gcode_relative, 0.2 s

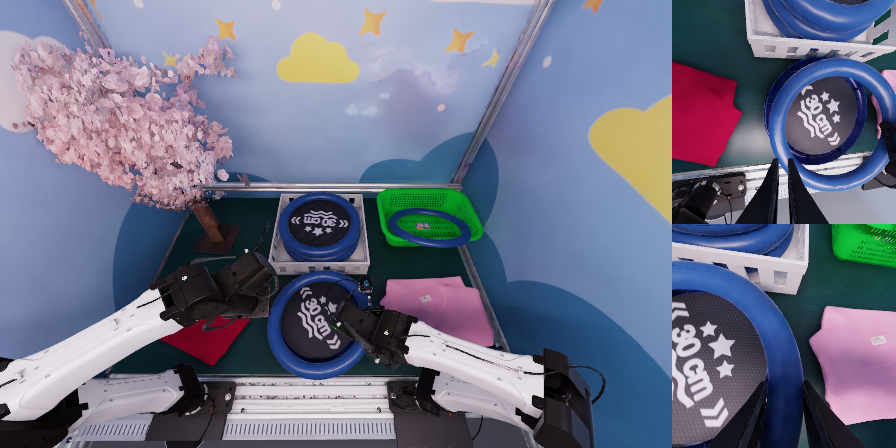R 182 -152 110, 58 -3 -81, 6 -99 9, 38. L 177 118 199, 32 -15 -93, -1 -99 16, 11. Camera -53 -55 795, 63 -1 -77, 0 -100 1

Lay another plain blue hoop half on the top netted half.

T1 G91 G1 X0.9 Y-1.2 Z0.8 A0.1 B-0.1 C-0.1 S18.3
T2 G91 G1 X0.0 Y0.0 Z0.0 A0.0 B0.0 C0.0 S10.5
